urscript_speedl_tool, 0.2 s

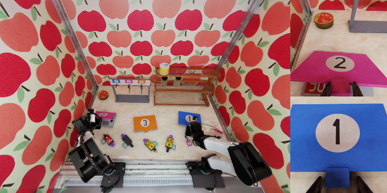R 353 870 401, 13 71 69, 98 0 -18, 52. L -349 782 439, 9 52 85, 100 -7 -6, 31. Camera 889, 0 77 64, 100 0 0

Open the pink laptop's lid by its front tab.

speedl(in_tool([0.000, 0.000, 0.000, 0.00, 0.00, 0.00]), a=5) # right
rq_move(114) # right
speedl(in_tool([-0.002, 0.003, 0.004, -0.03, 0.00, 0.00]), a=5) # left
rq_move(183) # left
